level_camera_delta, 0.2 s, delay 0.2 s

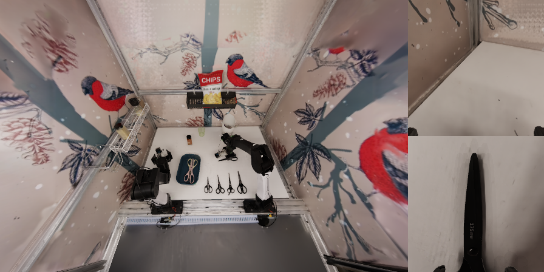R 192 860 481, 0 100 0, -27 0 96, 42. L -343 777 470, -44 20 88, 90 3 44, 86. Camera 894, 0 77 64, 100 1 0

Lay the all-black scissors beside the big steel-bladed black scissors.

R502522499497501498501 L500500500
